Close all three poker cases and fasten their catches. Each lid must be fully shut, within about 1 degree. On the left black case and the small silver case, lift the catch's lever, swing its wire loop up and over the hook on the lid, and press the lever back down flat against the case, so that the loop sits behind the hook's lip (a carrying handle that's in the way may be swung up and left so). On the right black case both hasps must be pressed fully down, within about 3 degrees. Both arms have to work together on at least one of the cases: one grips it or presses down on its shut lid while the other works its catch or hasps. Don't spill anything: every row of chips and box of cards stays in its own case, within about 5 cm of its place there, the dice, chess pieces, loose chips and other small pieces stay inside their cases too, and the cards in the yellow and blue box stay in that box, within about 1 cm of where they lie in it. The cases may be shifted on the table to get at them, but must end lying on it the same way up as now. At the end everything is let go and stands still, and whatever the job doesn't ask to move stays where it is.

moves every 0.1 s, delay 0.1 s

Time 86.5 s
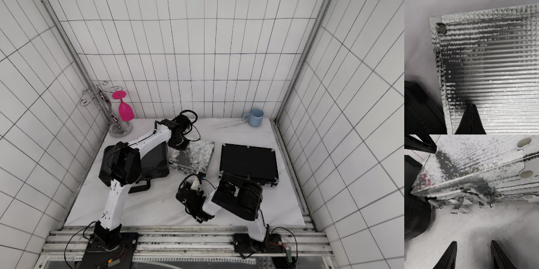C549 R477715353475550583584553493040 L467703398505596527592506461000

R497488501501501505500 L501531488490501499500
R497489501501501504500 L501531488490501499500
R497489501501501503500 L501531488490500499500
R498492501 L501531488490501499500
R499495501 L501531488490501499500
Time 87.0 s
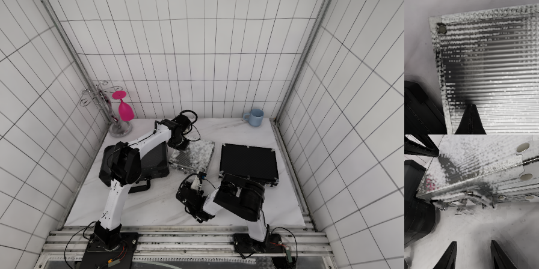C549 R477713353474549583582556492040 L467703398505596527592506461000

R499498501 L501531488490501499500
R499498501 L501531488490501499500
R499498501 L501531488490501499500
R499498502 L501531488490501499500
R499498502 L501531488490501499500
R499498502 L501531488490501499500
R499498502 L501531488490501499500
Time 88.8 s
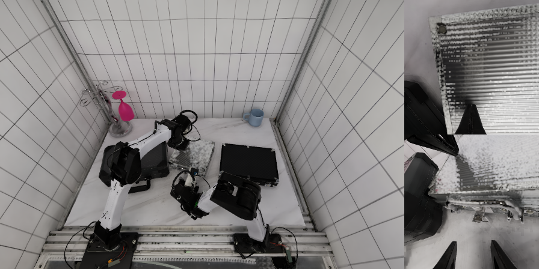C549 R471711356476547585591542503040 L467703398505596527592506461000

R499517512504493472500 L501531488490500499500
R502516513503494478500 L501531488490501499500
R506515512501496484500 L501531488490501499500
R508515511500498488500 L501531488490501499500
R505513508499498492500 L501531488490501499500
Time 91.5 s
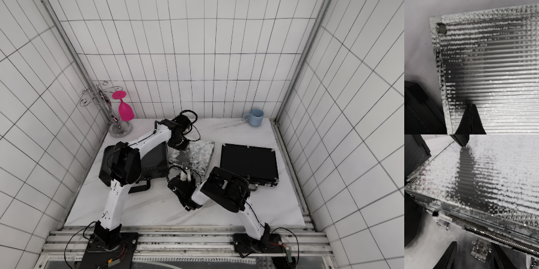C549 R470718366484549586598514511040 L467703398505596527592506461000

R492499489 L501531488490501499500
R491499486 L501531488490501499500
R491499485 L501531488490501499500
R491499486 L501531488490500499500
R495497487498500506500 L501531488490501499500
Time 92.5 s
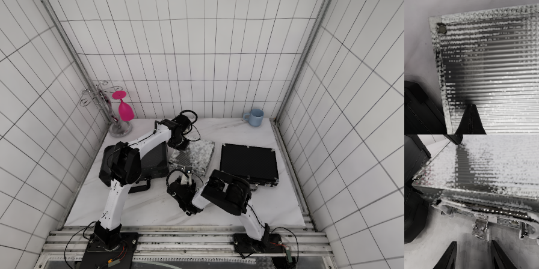C549 R470717360482548586596526505040 L467703398505596527592506461000

R505490489496506518500 L501531488490501499500
R506490488496506518500 L501531488490501499500
R504490490497504514500 L501531488490501499500
R503490490497504514500 L501531488490500499500
R503489490498504514500 L501531488490501499500
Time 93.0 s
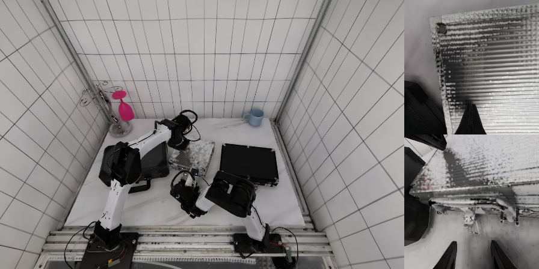C549 R473716358480549585591542497040 L467703398505596527592506461000

R504488489498504515500 L501531488490501499500
R504488489498505516500 L501531488490501499500
R502488492498503512500 L501531488490501499500
R500489494499502509500 L501531488490501499500
R499490496500501506500 L501531488490501499500
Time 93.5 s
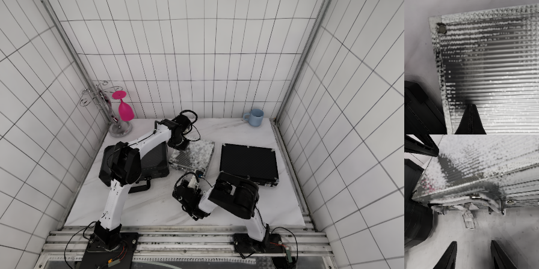C549 R475715356478549585584553491040 L467703398505596527592506461000

R500492496500500504500 L501531488490501499500
R500493496500500503500 L501531488490501499500
R500493496 L501531488490500499500
R500493496 L501531488490501499500
R500496497 L501531488490501499500
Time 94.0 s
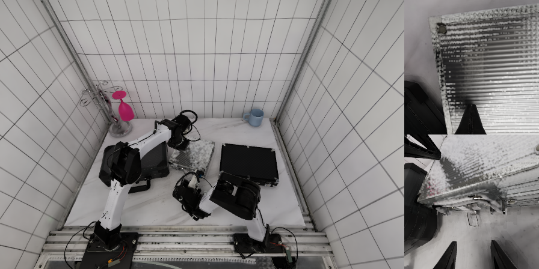C549 R474713355477548585582557490040 L467703398505596527592506461000

R501500498 L501531488490501499500
R502502499 L501531488490501499500
R502503500 L501531488490500499500
R502502500 L501531488490501499500
R502502500 L501531488490501499500
R502502500 L501531488490501499500
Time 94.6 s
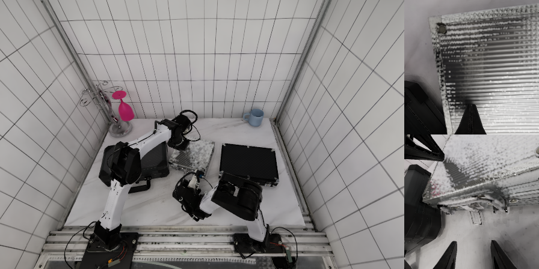C549 R474712355476547585581558491040 L467703398505596527592506461000

R501501500 L501531488490500499500
L501531488490501499500
L501531488490501499500
L501531488490501499500
L501531488490501499500
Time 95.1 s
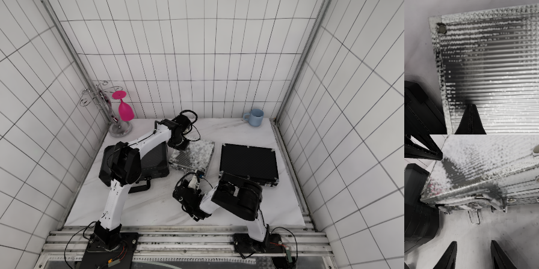C549 R474713354477548585582557490040 L467703398505596527592506461000

R500501510500498505500 L501531488490500499500
R499502517500496509500 L501531488490501499500
R498502517500495510500 L501531488490501499500
R496503517500495510500 L501531488490501499500
R492504513500493509500 L501531488490501499500
R492504513500494509500 L501531488490501499500
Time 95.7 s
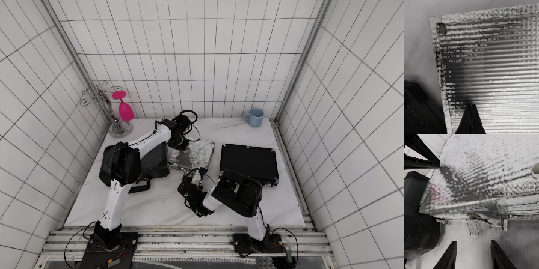C549 R475713359471546584577563491040 L467703398505596527592506461000

R493504512500494507500 L501531488490501499500
R494503508500495505500 L501531488490501499500
R493503507500496504500 L501531488490501499500
R494504507500497503500 L501531488490501499500
R494506509 L501531488490501499500
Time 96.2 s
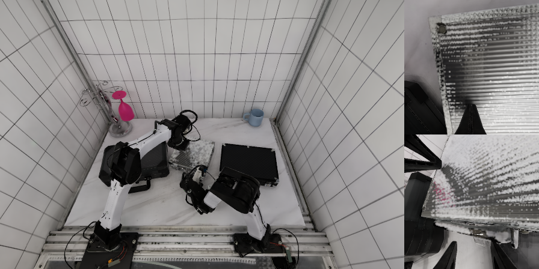C549 R474713362465545582573568494040 L467703398505596527592506461000

R494505510 L501531488490501499500
R493502509 L501531488490500499500
R493502507 L501531488490501499500
R494501505 L501531488490501499500
R495501505 L501531488490501499500
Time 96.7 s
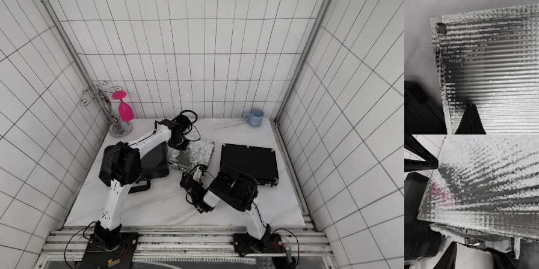C549 R474715364465545582572569494040 L467703398505596527592506461000

R495502505 L501531488490501499500
R495502505 L501531488490500499500
R496501504 L501531488490501499500
R498502502 L501531488490501499500
L501531488490501499500
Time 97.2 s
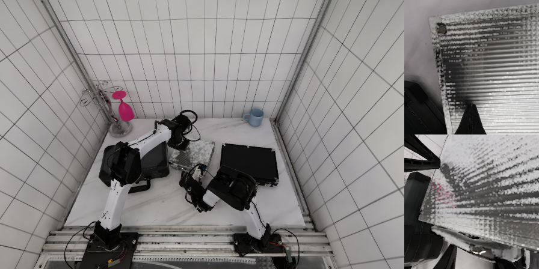C549 R473715365463544582572570495040 L467703398505596527592506461000

L501531488490501499500
L501531488490500499500
R501502500 L501531488490500499500
R502502500 L501531488490501499500
R499502501 L501531488490501499500
R497502502 L501531488490501499500
R495502502 L501531488490501499500
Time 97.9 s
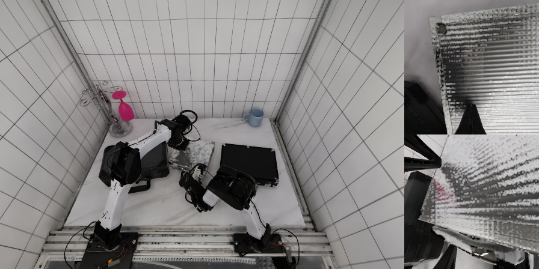C549 R472715365462544582571570496040 L467703398505596527592506461000

R495502502 L501531488490500499500
R493501500 L501531488490501499500
R492500497 L501531487490501499500
R491499494 L501531486490501499500
R491498492 L501531486490501499500
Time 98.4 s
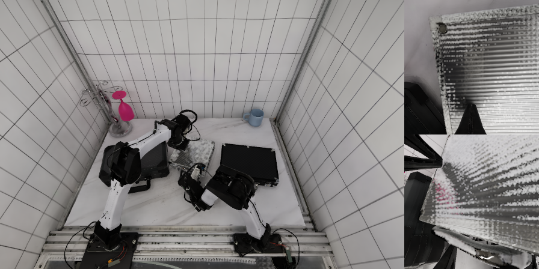C549 R471715366464544582572569495040 L467703398505596527592506461000

R491497492 L501531486490501499500
R489495490 L501531486490501499500
R488493488 L501531486490501499500
R488493488 L501531486490501499500
R489493489499498502500 L501531486490501499500
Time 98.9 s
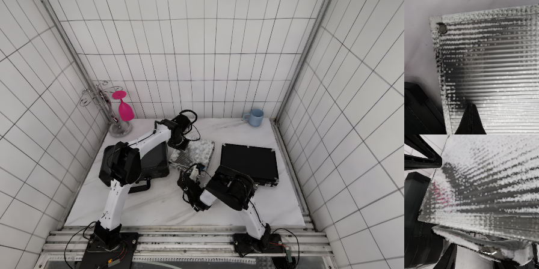C549 R471715366467544583574567494040 L467703398505596527592506461000

R489493491499497503500 L501531486490501499500
R490493491499497503500 L501531486490501499500
R490493491499497503500 L501531486490501499500
R490493491499497503500 L501531486490501499500
R490493492499497503500 L501531486490501499500
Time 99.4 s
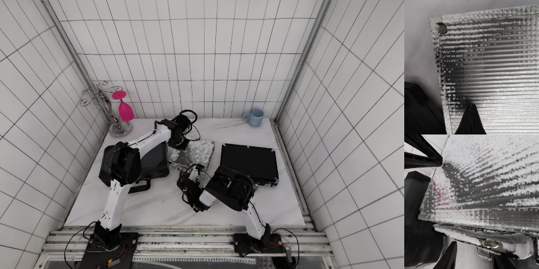C549 R470715365467544583574567494040 L467703398505596528592506461000

R493494495500498503500 L501531486490501499500
R500494501 L501531486490501499500
R503494504 L501531486490501499500
R503494504 L501531486490501499500
R503495504 L501531486490501499500
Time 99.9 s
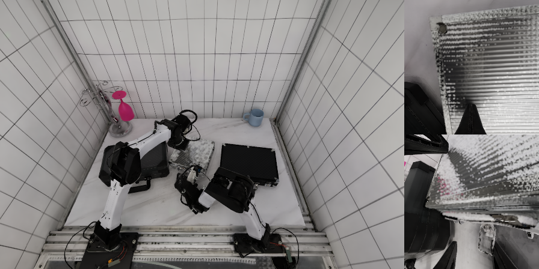C549 R467714362462545581572569495040 L467703398505596528592506461000

R503497503 L501531486490501499500
R503498502 L501531486490501499500
R502499502 L501531486490501499500
R503499502 L501531486490501499500
R503499502 L501531486490501499500
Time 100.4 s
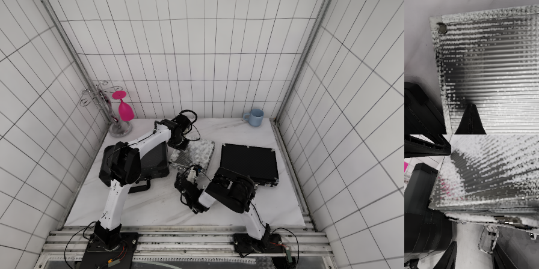C549 R467713362462544581572569496040 L467703398505596528592506461000

R503500501 L501531486490501500500
R502501501 L501531486490501499500
R502502500 L501531486490501499500
R502502500 L501531486489501500500
R501502500 L501531486490501499500
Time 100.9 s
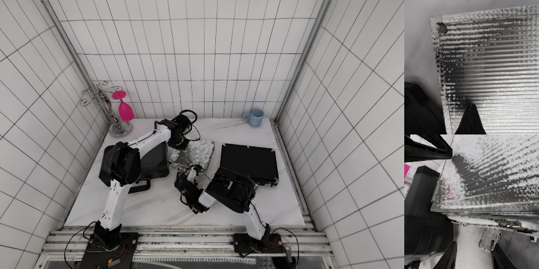C549 R467713363463543582571570495040 L467703398505596528592506461000

R501502500 L501531486490501499500
R501502499 L501531486490501500500
R500502499 L501531486490501500500
L501531486490501499500
L500531487489501499500
L500531486489501500500
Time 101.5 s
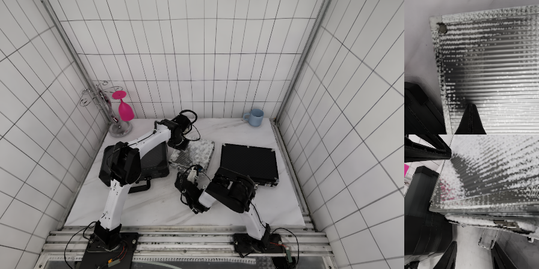C549 R468713363463544582572570495040 L467703398505596528592506461000

L501531486490501500500
L501531486490501499500
R499499501501500495500 L501531486490501499500
R499498503501501491500 L501531486489501500500
R499497504503500486500 L501531486489501500500
R497495505504498483500 L501531486490501500500
R497495504505497481500 L501531487490501499500
R496496503505496480500 L501531487490501499500
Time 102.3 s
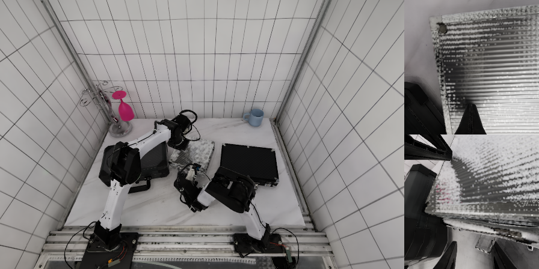C549 R468713364469546583580560497040 L467703398505596528592506461000

R496496501505495480500 L500531486490501500500
R496497501505495480500 L501531486490501500500
R497498500505495480500 L501531486489501499500
R496499501505495480500 L500531486489501500500
R497499500503496485500 L501531486490501499500
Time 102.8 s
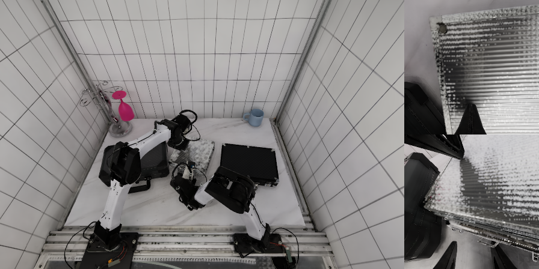C549 R468713365474547584591540505040 L467703398505596528592506461000

R497500500502497490500 L501531486490501499500
R498502499501498494500 L501531486489501500500
R497501499500499496500 L501531486489501500500
R497501499 L501531486490501499500
R497501499 L501531487490501499500
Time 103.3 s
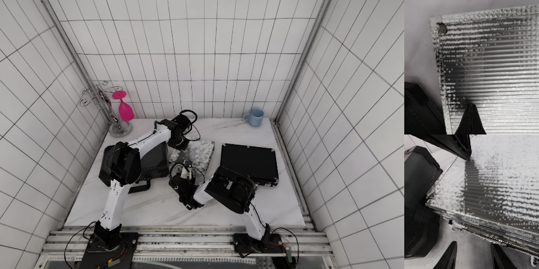C549 R468712366476547585595531509040 L467703398505596528592506461000

R497500499 L501531486490501499500
R498501499 L501531486490501500500
R499502499 L501531486490501500500
L501531486490501499500
L500531487489501500500
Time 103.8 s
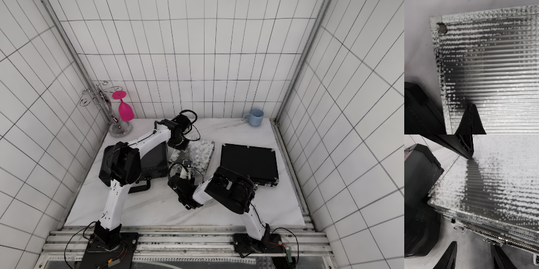C549 R467712365477548585595530509040 L467703398505596528592506461000

L500531486489501500500
L501531486490501500500
R501500503 L501531487490501499500
R501499505 L501531487490501499500
R502499505 L501531486490501500500
R502499504 L501531486490501499500
R502498503 L501531486490501499500
R502495503 L500531486490501499500
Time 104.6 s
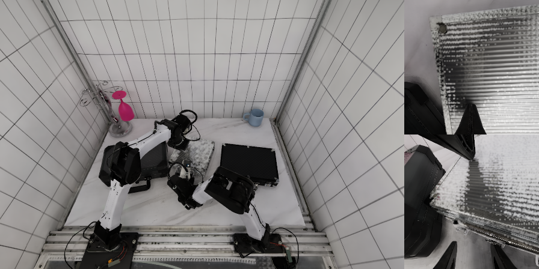C549 R466712366477547585595530509040 L467703398505596528592506461000

R501492503 L501531486490501499500
R501489503 L501531486489501500500
R501488503 L501531486489501500500
R501488503 L501531486489501500500
R500488503 L501531487490501499500
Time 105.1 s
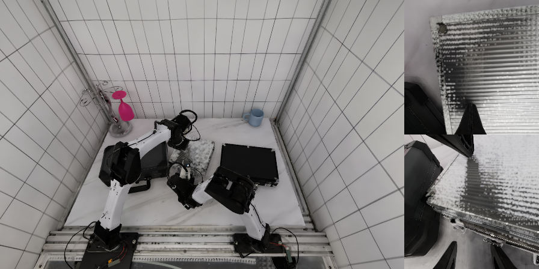C549 R467712365478549584596528509040 L467703398505596528592506461000

R500487503501500503500 L501531487490501499500
R499487503501500503500 L501531487490501499500
R499489503 L501531486489501500500
R500494502 L501531486489501500500
R500496503 L501531486489501500500
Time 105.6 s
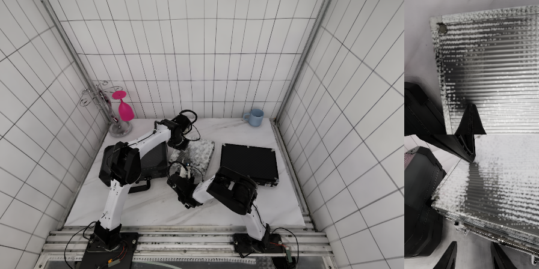C549 R467710365477549584595529509040 L467703398505596528592506461000

R500497502 L501531487490501499500
R500497502 L501531487490501499500
R500497502 L501531487490501499500
R500497502 L501531486489501500500
R500497502 L501531486489501500500
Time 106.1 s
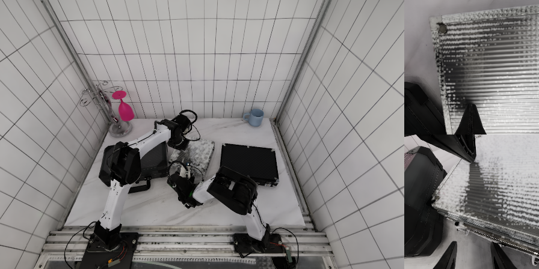C549 R467710366477549584595529510040 L467703398505596528592506461000

R500498502 L501531486490501500500
L501531487490501499500
L501531487490501499500
L501531486490501500500
L501531486489501500500
